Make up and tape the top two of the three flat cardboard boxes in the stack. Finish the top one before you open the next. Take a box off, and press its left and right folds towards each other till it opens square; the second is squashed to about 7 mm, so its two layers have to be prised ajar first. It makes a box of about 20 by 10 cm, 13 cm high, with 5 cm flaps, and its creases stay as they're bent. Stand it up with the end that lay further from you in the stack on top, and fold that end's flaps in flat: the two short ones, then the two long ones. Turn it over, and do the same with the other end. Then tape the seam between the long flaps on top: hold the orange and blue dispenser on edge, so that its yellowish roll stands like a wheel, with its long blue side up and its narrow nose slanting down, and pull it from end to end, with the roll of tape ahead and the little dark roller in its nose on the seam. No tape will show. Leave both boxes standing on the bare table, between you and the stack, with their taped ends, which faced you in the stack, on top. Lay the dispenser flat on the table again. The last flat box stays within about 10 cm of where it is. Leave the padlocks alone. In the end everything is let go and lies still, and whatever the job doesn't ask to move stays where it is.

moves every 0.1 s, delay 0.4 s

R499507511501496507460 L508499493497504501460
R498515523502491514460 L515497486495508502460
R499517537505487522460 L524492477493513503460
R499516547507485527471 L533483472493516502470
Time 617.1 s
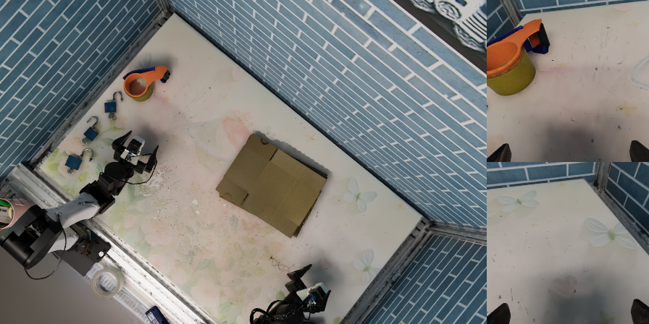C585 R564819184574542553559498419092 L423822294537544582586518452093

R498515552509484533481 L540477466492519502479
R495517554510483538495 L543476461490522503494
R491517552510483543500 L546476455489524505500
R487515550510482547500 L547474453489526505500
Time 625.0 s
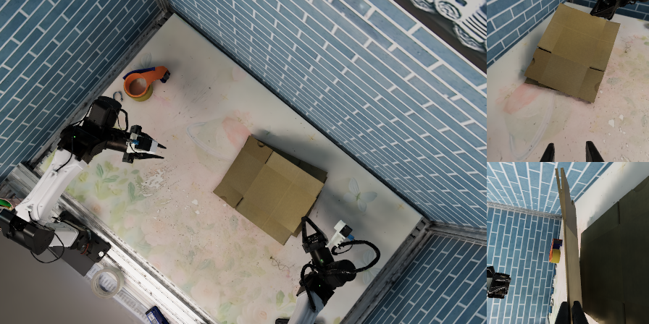C585 R550806231460515591531595498002 L448778279585548478476499403024

R441466469520479472498 L520476451493512489500
R443473469518480476498 L518476453493511490500
R450476475515482480498 L513478461493509491500
R457478478513484483498 L511482467492508493500
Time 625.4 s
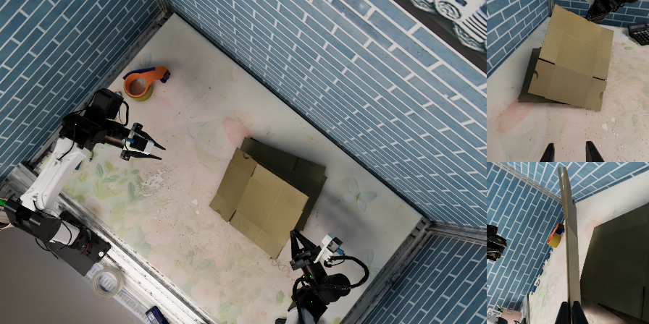C585 R539794221453512588556581518002 L450773276585541466462501407024

R463481481511486486498 L509486471492507494500
R465480482510486488498 L507487472492506495500
R465481481509487489498 L506487472492506494500
R465482480509487490498 L506485472493506494500
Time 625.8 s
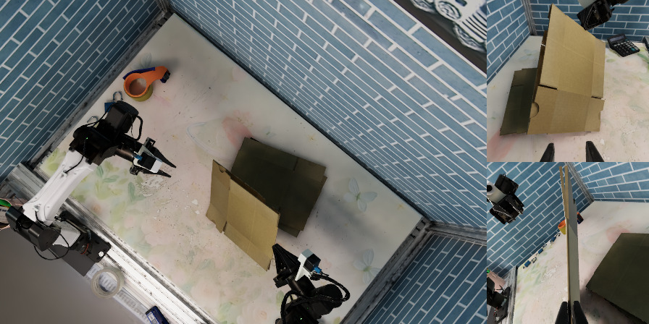C585 R525781213443511582572555542002 L457768264583535456452504412024

R464483479508488489498 L507484472493507494500
R464484479507488488498 L508484472493507494500
R463481478508488487498 L510487473493507495500
R462477478509487486498 L512490474492508495500
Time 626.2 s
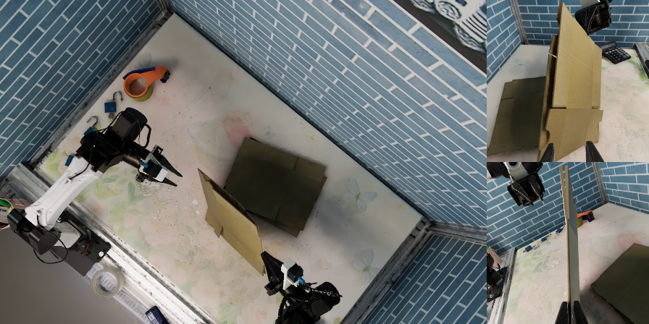C585 R517775209437514577575535555002 L462767258581532451448503415024

R466477480508488490498 L510490476493508496500
R469479483507490493498 L507490478493507496500
R476485486505492497498 L503493482493506498500
R481489489504494499498 L501495484494505498500
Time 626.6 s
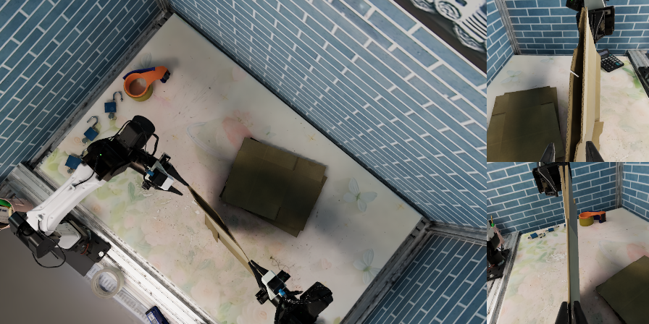C585 R508770203432518571573516566002 L467764252580528446443504418024

R486491494502495502498 L498498486494505499500
R490492497500497504498 L496499487494505499500
R492492498499497505498 L495500489494504500500
R494493498499498505498 L494500490494503500500
